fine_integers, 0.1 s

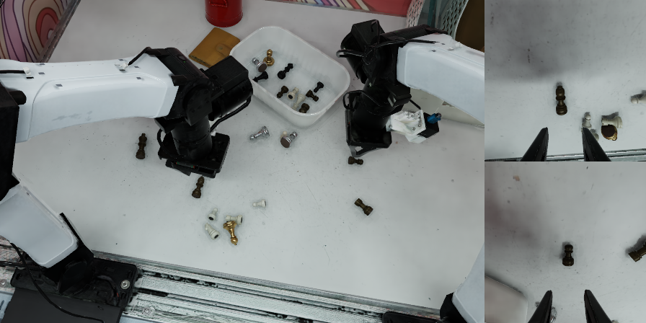R 312 -138 68, 1 1 -100, -100 -10 -1, 31. L 203 133 74, 1 -1 -100, -9 -100 1, 35. Camera -121 3 717, 48 8 -87, 17 -98 1
31169,-13782,6803,-23153,21011,-82,3112,20289,13277,7378,31262,-1429,175,3543

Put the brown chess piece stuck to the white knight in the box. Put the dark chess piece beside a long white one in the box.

31078,-14173,6103,-23148,21371,-37,3198,19420,13723,6551,31391,-913,26,3666
